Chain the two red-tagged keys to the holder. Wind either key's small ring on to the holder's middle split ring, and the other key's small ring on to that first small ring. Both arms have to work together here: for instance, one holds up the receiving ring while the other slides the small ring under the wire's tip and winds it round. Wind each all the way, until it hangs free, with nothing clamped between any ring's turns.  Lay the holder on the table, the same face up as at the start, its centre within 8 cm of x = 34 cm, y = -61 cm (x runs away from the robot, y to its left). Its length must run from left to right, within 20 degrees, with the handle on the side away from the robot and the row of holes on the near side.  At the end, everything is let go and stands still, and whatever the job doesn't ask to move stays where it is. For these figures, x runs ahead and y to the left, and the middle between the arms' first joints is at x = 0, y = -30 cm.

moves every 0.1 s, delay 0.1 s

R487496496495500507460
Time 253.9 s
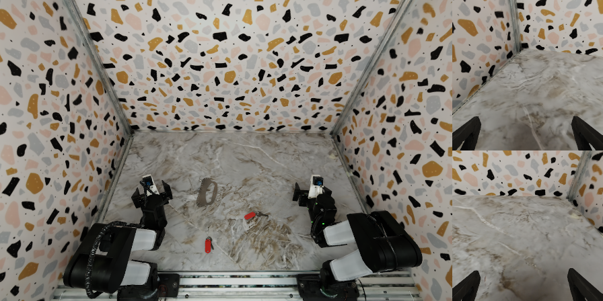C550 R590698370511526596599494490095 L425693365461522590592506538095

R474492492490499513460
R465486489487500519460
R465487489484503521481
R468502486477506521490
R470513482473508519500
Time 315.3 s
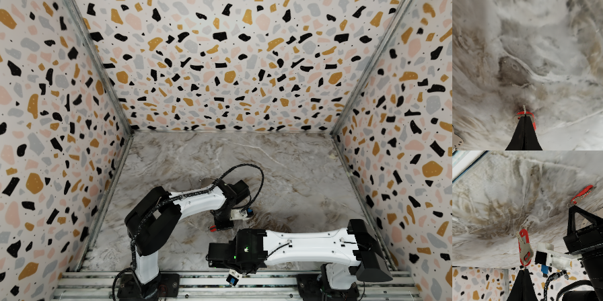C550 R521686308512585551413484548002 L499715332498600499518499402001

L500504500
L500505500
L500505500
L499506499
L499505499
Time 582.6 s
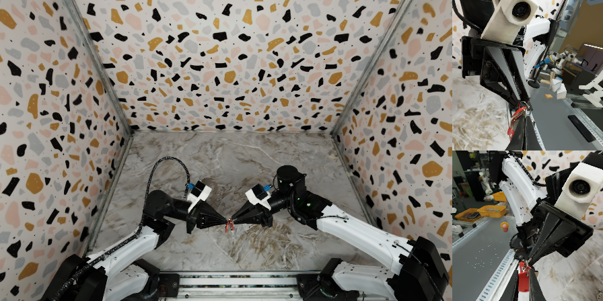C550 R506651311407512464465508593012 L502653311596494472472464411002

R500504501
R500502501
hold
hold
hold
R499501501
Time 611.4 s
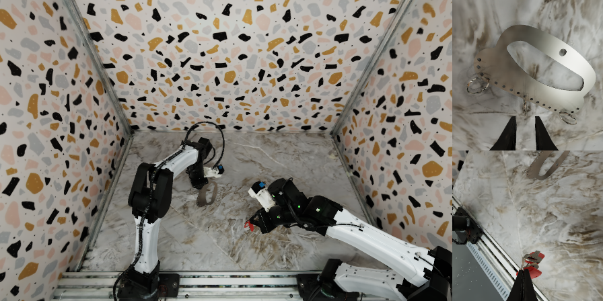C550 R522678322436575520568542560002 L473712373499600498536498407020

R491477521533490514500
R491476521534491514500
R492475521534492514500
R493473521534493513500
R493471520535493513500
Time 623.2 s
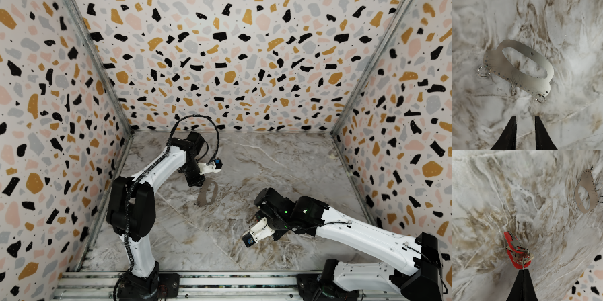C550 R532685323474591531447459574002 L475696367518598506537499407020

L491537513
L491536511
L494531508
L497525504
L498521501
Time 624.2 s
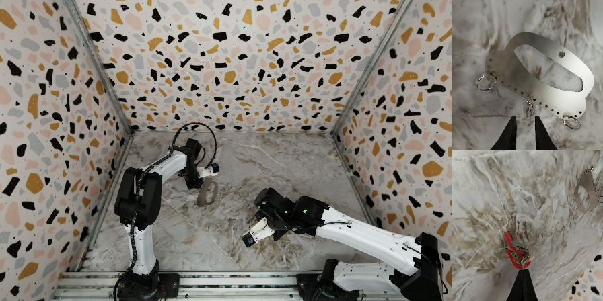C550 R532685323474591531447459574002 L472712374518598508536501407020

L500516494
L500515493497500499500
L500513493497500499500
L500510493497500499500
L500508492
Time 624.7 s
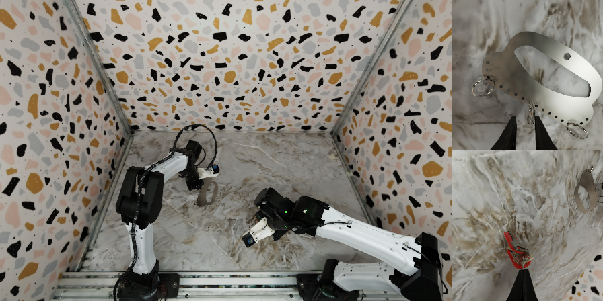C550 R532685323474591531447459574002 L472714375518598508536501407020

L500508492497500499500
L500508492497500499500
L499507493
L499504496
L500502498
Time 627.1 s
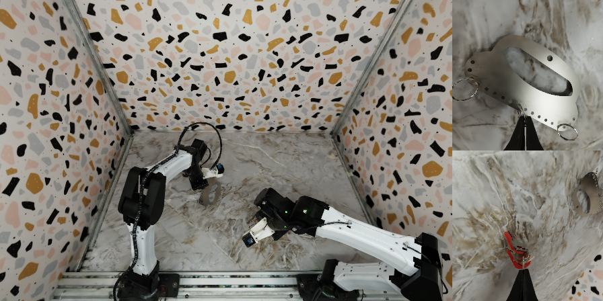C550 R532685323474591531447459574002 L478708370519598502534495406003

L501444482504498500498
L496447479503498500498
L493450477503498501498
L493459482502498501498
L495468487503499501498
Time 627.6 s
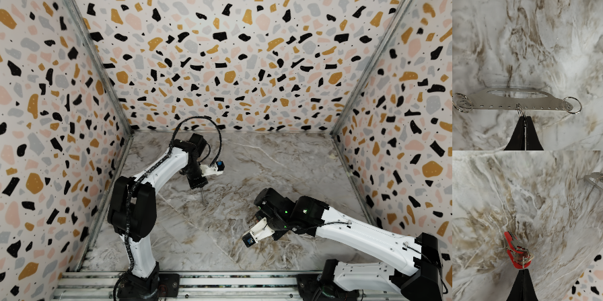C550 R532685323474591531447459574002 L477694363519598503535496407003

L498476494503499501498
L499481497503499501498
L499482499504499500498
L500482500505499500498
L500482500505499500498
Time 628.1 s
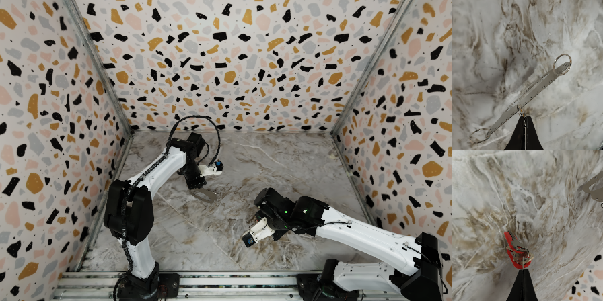C550 R532685323474591531447459574002 L477692362519598502536495407003

L500482500505499500498
L500484500504500500498
L500488501503500500498
L500495501
hold
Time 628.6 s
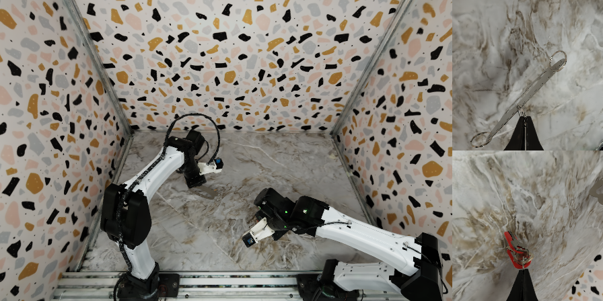C550 R532685323474591531447459574002 L477687362519598506536499407003

hold
hold
hold
hold
hold
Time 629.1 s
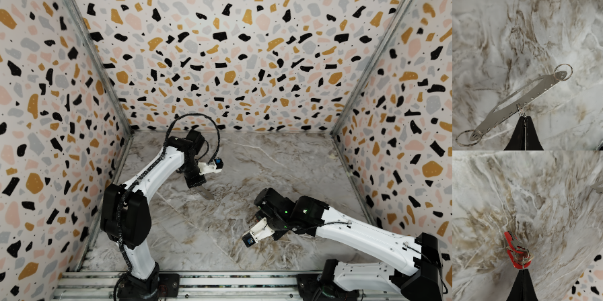C550 R532685323474591531447459574002 L477687362519598506536499407003

hold
hold
hold
hold
hold
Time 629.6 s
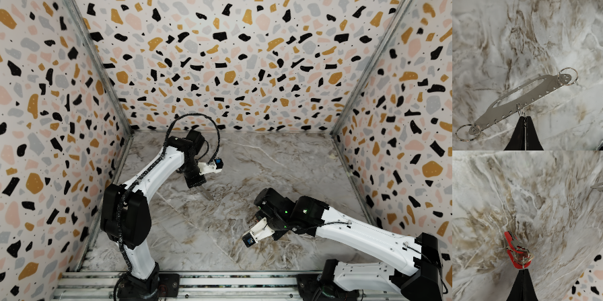C550 R532685323474591531447459574002 L477687362519598506536499407003

hold
hold
hold
hold
hold
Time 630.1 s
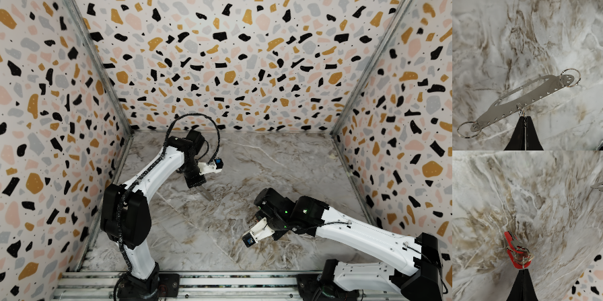C550 R532685323474591531447459574002 L477687362519598506536499407003

hold
hold
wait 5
L500511500
L500521500
L500531500
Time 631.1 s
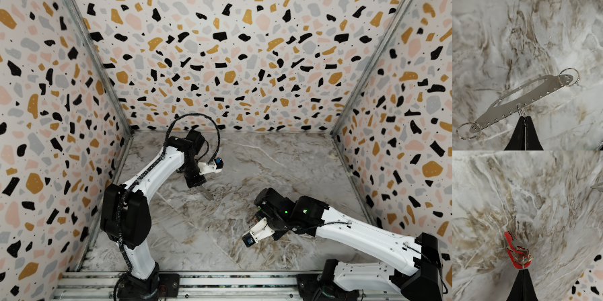C550 R532685323474591531447459574002 L477688362519598506536499407003

L500535499
L499529500
L498524500
L488518490
L477518476
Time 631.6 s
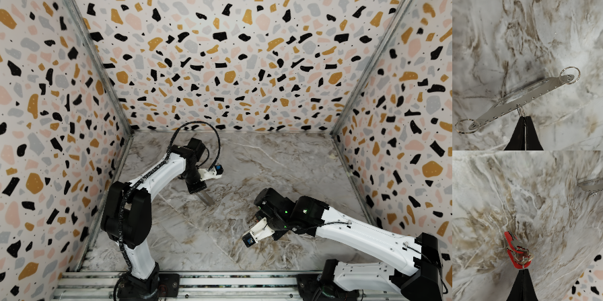C550 R532685323474591531447459574002 L477698362519598507536500407003

L477513472
L473518470495500503498
L476524473495501503498
L478530472495501502498
L481529476497502501498
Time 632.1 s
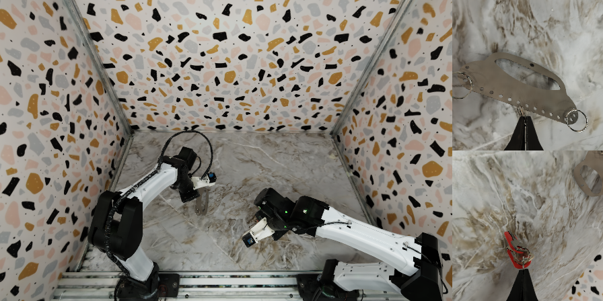C550 R532685323474591531447459574002 L469703354519598506537499407003

L489513491
L493508498505502499498
L495508500505501498498
L495509498503501499498
L494508497
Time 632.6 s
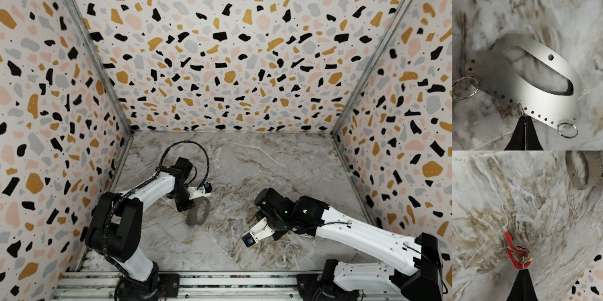C550 R532685323474591531447459574002 L465711349518598504536497407003

L496505498503501499498
L495507497
L494507496
L494506496
L495506496
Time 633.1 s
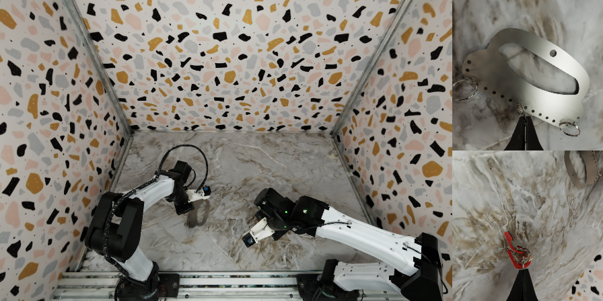C550 R532685323474591531447459574002 L464714348518598505536498407003

L496504496
L497501498
L497499499501500499514
L497499498501500499507
L497499498
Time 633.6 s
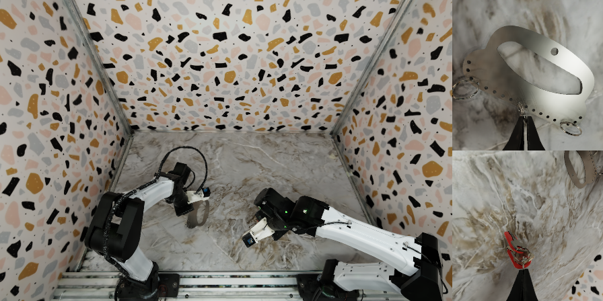C550 R532685323474591531447459574002 L464716348518598505536498407012

L497499497
L498499497
L499500497
hold
L500501500
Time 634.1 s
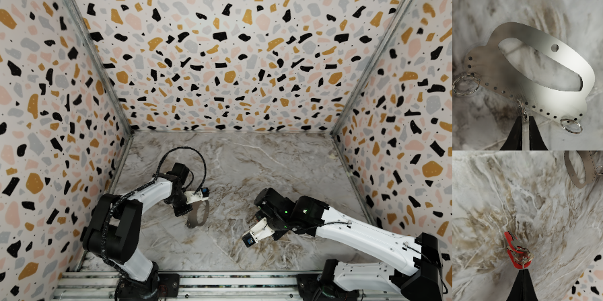C550 R532685323474591531446459574002 L463716347519598506536499407008

L499501502
L499501504
L499501506
L499501505
L500501505
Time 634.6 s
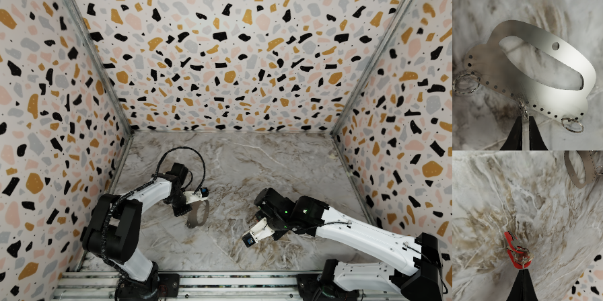C550 R532685323474591531446459574002 L463716348519598506536499407008

L501501504
L501501504
L501501504
L501501504
L501501504
L501501504
L501500503
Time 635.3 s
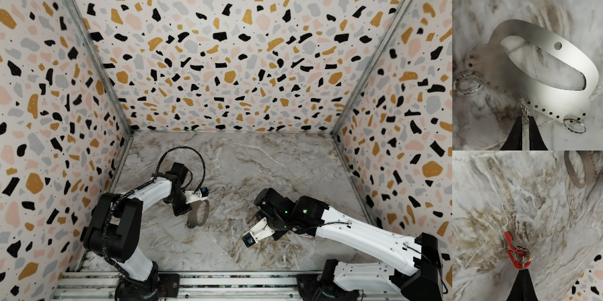C550 R532685323474591531446459574002 L462716348519598506536498407008

hold
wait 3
L501500501
L502501502
L503501502
L504501502
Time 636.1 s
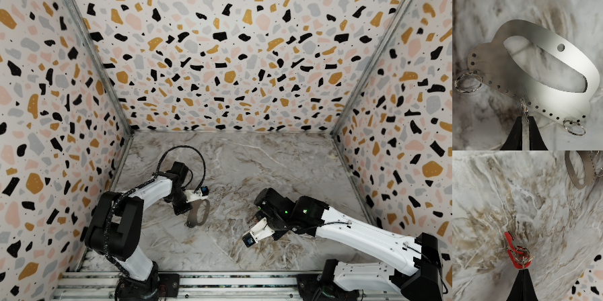C550 R532685323474591531446459574002 L463716349519598506536499407008

L504501502
L505501502
L504500502
L503500500
hold
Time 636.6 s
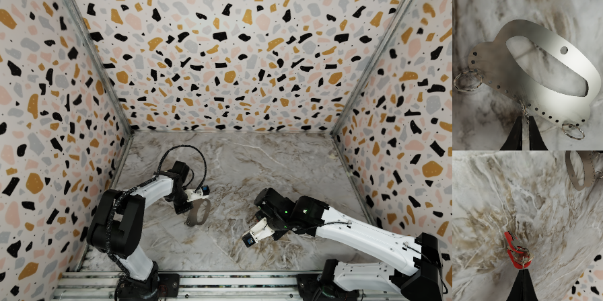C550 R532685323474591531446459574002 L464716350519598506535499406008

hold
hold
L501500499500499500509
L501500500500499500509
L500500500500500500506
hold
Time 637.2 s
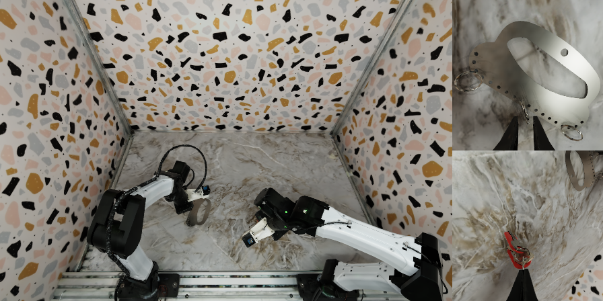C550 R532685323474591531446459574002 L464716350519598506536499407016

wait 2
L501500499507499503500
L502501499514497506500
L502501499520495509500
L499498502523493510500
L497496509526491510500
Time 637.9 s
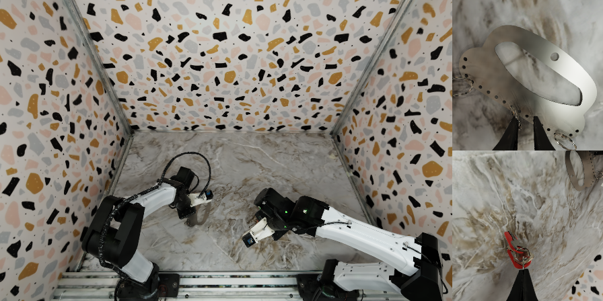C550 R532685323474591531446459574002 L466718348515598516535510407017

L496496511528490510500
L495496512521491507500
L494494513515493504500
L494493514510494502500
L493495509507495502500
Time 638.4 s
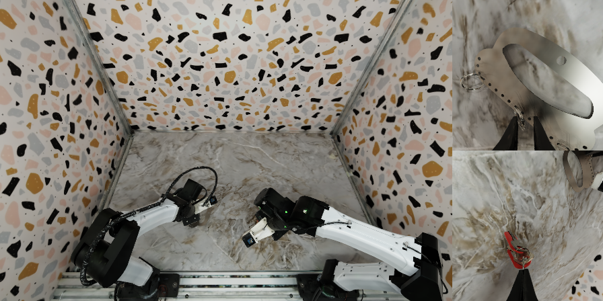C550 R532685323474591531446459574002 L468718348506593537537532413017

L494497506505496501500
L494497504504497501500
L496498503503498501500
L497498502
L498499501
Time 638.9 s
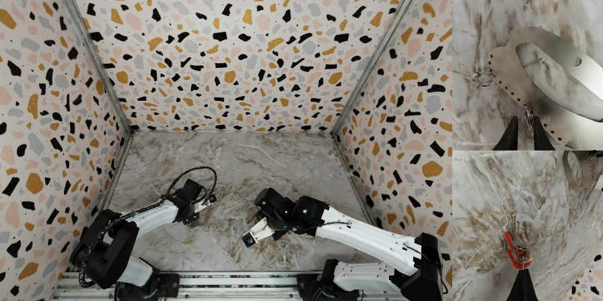C550 R532685323474591531446459574002 L467717350504591541539536416017

hold
hold
hold
hold
L500501498500500500483
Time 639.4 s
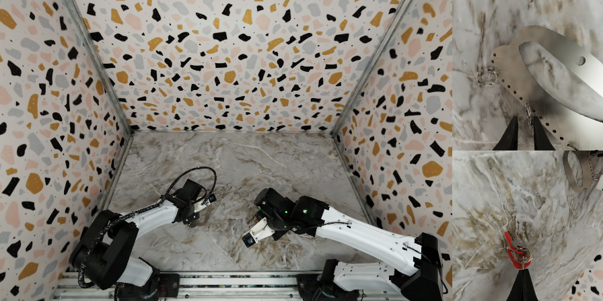C550 R532685323474591531446459574002 L466716350503591542540537416017

L501501497500500500483
L501501497500500500495
L501501498
L501501498
L501501498
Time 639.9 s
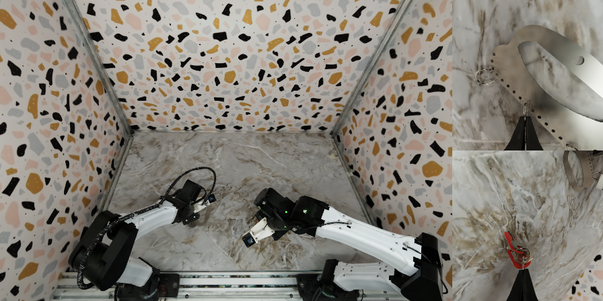C550 R532685323474591531446459574002 L466716350503591542541537417003

L501498498
L501495499
L508485498
L515476496
L521467497
L523461500
L518461499
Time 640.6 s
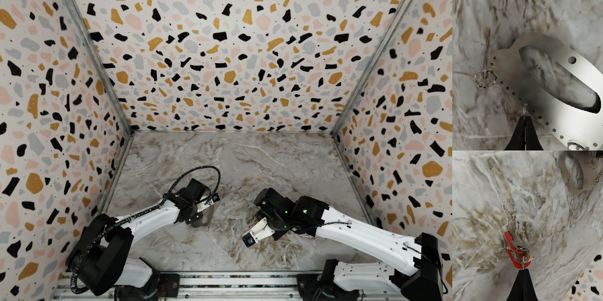C550 R532685323474591531446459574002 L471710349504590543539538416003

L515463498
L511463498498498501498
L509461498498499502498
L506461500498499502498
L504461500
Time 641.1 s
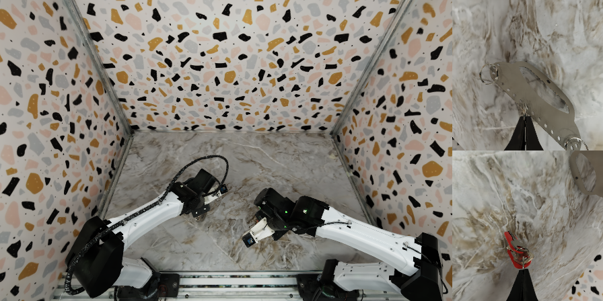C550 R532685323474591531446459574002 L478696350505590543540538417003

L501474499498499502498
L499487497497500502498
L498497496497500503499
L499498497498500502499
L501496500
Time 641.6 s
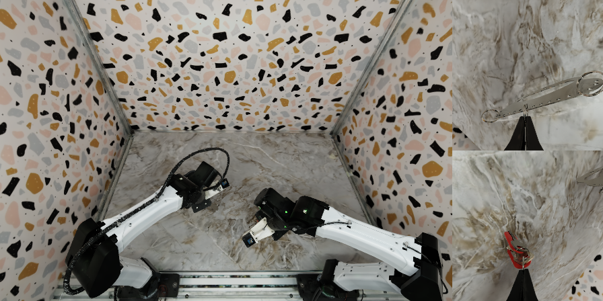C550 R532685323474591531446459574002 L478689349504591542541537417002

L501496501
L502495502
L502497502
hold
hold
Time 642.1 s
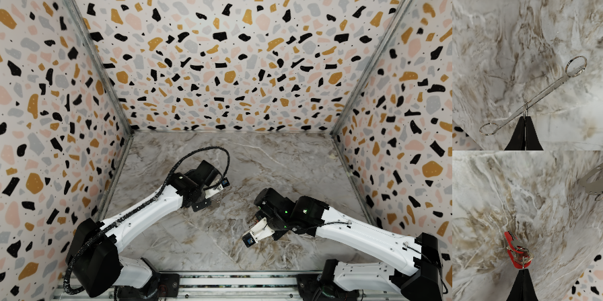C550 R532685323474591531446459574002 L479688350504591542541537417002

hold
hold
hold
hold
hold
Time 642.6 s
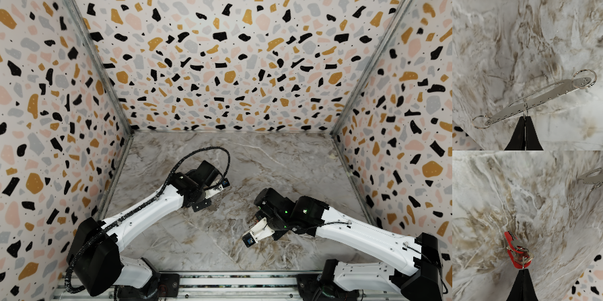C550 R532685323474591531446459574002 L479688350503591542541537416002

hold
hold
hold
hold
hold
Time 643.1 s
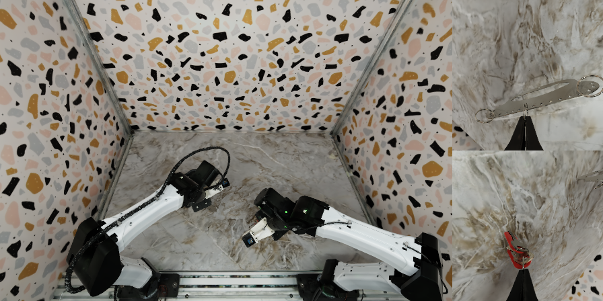C550 R532685323474591531446459574002 L479688350503591542541537416002

hold
hold
hold
hold
hold
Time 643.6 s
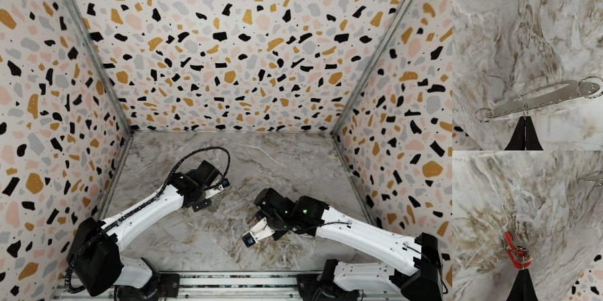C550 R532685323474591531446459574002 L479688350503591542541537416002

hold
hold
hold
hold
R499500499497508502500 L505499498501499492499
R498500498495515504500 L510498495501497484499
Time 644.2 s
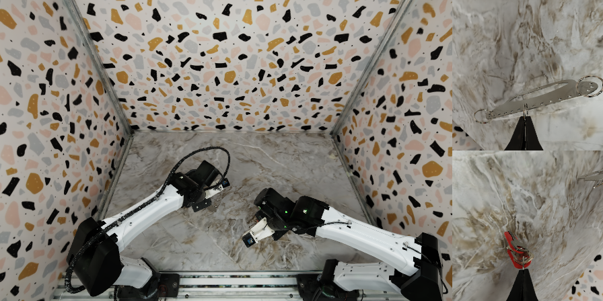C550 R532685323474591531447459574002 L479688350503591542541537416002

R497500497492522505500 L514498492502496477499
R497500496491526506500 L517497488502496473499
R496499497491528506500 L519497489502496470499
R496497498491529507500 L521496491501497468499
R496497498492530507500 L523495492501499468499
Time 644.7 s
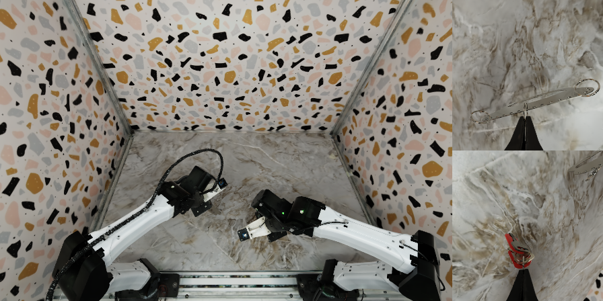C550 R531686321476593529468464588002 L482688346523587544552527419002

R497497498492530506500 L524493492501500467499
R497497497492530506500 L527491492502501467499
R497497498492531506500 L527490492502502466499
R497498498492531506500 L528488492502504466499
R497498498492531506500 L528486492502505466499
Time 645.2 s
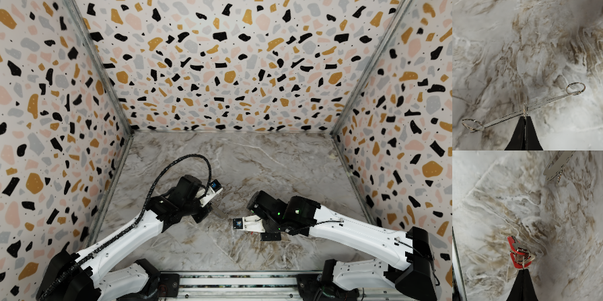C550 R529686320479594528505472596002 L488689341551574544561504421002

R497498498493531506500 L528484491502507466499
R497497498493531506500 L529482491503509465499
R497497498494531506500 L529480490503510465499
R497497499494531506500 L529478489504512466499
R497498498494531505500 L529475488505514466499
